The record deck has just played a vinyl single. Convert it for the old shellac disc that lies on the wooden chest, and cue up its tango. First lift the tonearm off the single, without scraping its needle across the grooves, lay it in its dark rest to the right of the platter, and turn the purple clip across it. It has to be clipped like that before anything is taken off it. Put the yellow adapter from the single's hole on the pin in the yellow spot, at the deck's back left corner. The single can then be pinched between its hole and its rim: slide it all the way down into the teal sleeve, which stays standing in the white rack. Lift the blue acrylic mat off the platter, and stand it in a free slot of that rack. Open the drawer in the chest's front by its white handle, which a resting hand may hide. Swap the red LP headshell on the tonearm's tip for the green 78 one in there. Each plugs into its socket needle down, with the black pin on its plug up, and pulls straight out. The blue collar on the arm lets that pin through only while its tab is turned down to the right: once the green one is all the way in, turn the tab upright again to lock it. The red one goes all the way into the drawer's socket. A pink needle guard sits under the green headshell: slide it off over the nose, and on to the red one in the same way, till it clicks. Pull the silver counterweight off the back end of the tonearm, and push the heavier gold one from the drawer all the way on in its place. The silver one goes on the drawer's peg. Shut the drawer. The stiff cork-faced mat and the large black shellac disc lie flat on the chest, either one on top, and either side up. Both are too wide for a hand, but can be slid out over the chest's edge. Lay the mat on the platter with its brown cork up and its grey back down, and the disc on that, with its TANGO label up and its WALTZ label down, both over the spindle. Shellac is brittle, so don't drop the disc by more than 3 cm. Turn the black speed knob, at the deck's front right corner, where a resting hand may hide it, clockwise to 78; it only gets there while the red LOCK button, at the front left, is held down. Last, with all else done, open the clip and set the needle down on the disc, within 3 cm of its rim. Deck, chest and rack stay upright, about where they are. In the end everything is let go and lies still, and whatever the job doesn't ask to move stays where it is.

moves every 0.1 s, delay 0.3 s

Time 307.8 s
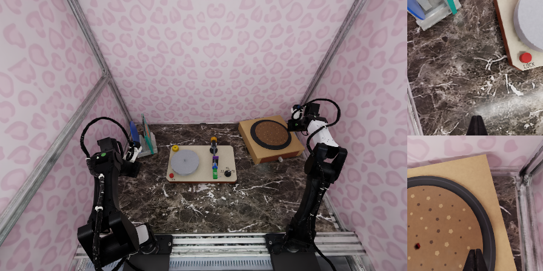C549 R625690429496577564600502504000 L420678349510591540597500476000

R504516512504494496500
R500520511503495498500
R499525508501495499500
R498529507501496499500
R498529506500496499500
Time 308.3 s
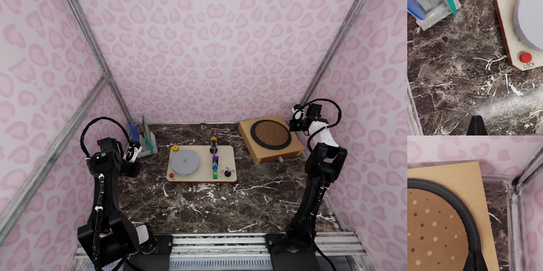C549 R630691432497574567600497507000 L420678349510591540597500476000

R498527506500496499500
R499520507500496499500
R499520507500496499500
R499520506500496499500
R498520506500496499500
